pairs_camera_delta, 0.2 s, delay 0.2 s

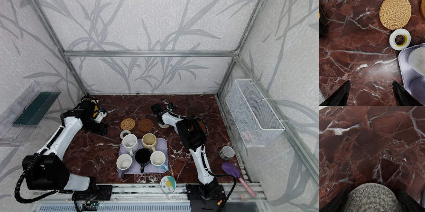R 60 89 1050, 28 4 96, 87 42 -27, 84. L -351 149 828, 6 44 90, 97 19 -16, 71. Camera 883, 0 -64 -77

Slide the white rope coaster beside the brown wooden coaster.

R: position x=-19 y=+37 z=-17 rotation rx=-3.7 ry=-7.1 rz=-13.7 grip=-1 | L: position x=+0 y=+0 z=+0 rotation rx=-0.1 ry=+0.0 rz=+0.0 grip=-1
